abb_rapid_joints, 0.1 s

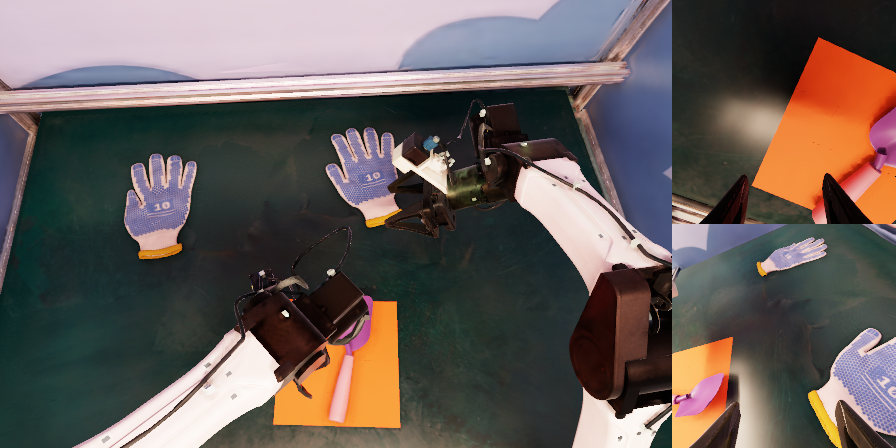R joints 7 129 102 -50 -58 -57, 455 -124 119, 5 85 -52, 94 -21 -26, 71. L joints -48 109 82 -66 -8 -67, 237 63 81, 8 13 -99, 30 -95 -10, 56. Camera 158 -6 760, 39 -3 -92, -6 -100 0
T_ROB_R: MoveAbsJ [6.9,128.9,101.9,-49.6,-57.9,-56.9], vmax, fine, tool0;
T_ROB_R: g_MoveTo 71.3;
T_ROB_L: MoveAbsJ [-47.9,108.6,81.8,-65.6,-8.3,-66.9], vmax, fine, tool0;
T_ROB_L: g_MoveTo 56.5;

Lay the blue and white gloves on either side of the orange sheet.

T_ROB_R: MoveAbsJ [7.4,130.7,103.5,-48.5,-54.8,-58.5], vmax, fine, tool0;
T_ROB_R: g_MoveTo 72.4;
T_ROB_L: MoveAbsJ [-43.0,106.5,83.1,-62.6,-10.5,-63.4], vmax, fine, tool0;
T_ROB_L: g_MoveTo 58.1;
